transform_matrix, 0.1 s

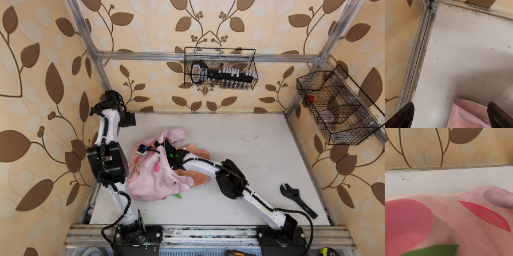R 336 326 71, 17 86 -49, 98 -16 6, 65. L 478 429 188, 44 11 -89, 25 -97 0, 86. Camera -140 83 917, 63 -1 -77, 0 -100 1
right matrix: 0.030 0.985 0.170 0.336 0.488 -0.163 0.857 0.326 0.872 0.057 -0.486 0.071; gripper: 0.065
left matrix: 0.865 0.248 0.436 0.478 0.222 -0.969 0.111 0.429 0.450 0.001 -0.893 0.188; gripper: 0.086

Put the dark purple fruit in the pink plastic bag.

right matrix: 0.024 0.984 0.179 0.337 0.479 -0.169 0.862 0.328 0.878 0.065 -0.475 0.073; gripper: 0.064
left matrix: 0.866 0.247 0.435 0.478 0.221 -0.969 0.110 0.429 0.449 0.001 -0.894 0.188
